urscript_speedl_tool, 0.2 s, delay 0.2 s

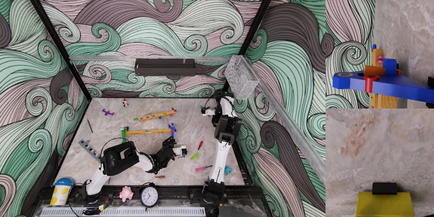R 391 830 595, 6 100 -2, 36 0 93, 87. L 65 821 443, 33 21 92, 7 97 -25, 30. Camera 896, 1 76 65, 100 -1 0

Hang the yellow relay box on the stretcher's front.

speedl(in_tool([-0.024, 0.018, 0.005, 0.00, -0.05, 0.05]), a=5) # right
rq_move(17) # right
speedl(in_tool([0.000, 0.000, 0.000, 0.00, 0.00, 0.00]), a=5) # left
rq_move(171) # left
